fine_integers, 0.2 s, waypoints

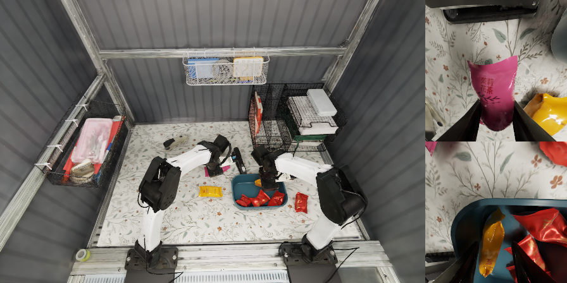R 286 -196 55, 11 -13 -99, -99 -4 -10, 52. L 367 48 60, 24 -7 -97, -94 -26 -21, 44. Camera -114 52 879, 63 0 -78, -2 -100 -2
28574,-19633,5475,22290,-21648,2649,5168,36744,4837,5951,-24040,18488,-3535,4442

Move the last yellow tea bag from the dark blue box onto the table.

28851,-19563,2851,22271,-21582,2589,4782,36990,4640,2132,-24020,18570,-3286,561
